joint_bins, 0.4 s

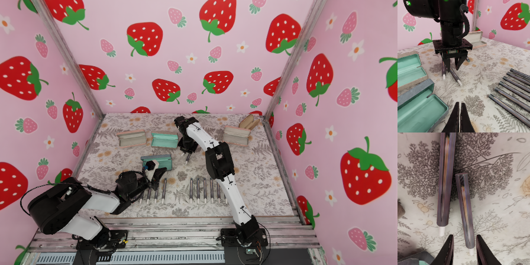R joints 32 143 132 -76 0 54, 421 -52 41, 3 2 -100, -40 -92 -3, 29. L joints -39 87 13 63 9 1, 269 60 117, 67 -72 -18, -73 -69 1, 3. Camera -148 -78 893, 65 -3 -76, -2 -100 3

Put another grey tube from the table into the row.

128 130 119 138 127 125 77 128 128 128 128 128 128 9
